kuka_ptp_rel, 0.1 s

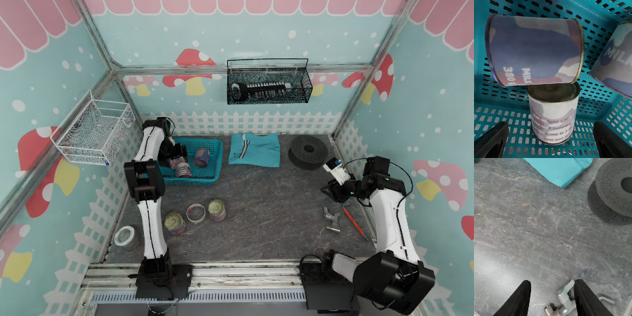R joints -22 66 61 -61 -32 -51, 266 -317 208, 51 36 -78, 57 -82 0, 41. L joints 5 135 129 -83 10 -11, 462 318 106, 3 -17 -99, 29 -94 17, 88. Camera -118 42 881, 62 -1 -79, -1 -100 1

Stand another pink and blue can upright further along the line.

R: GRIP(41.6)
L: PTP_REL {A1 -0.18, A2 -0.09, A3 -2.19, A4 2.20, A5 -0.01, A6 -0.18}
L: GRIP(88.0)
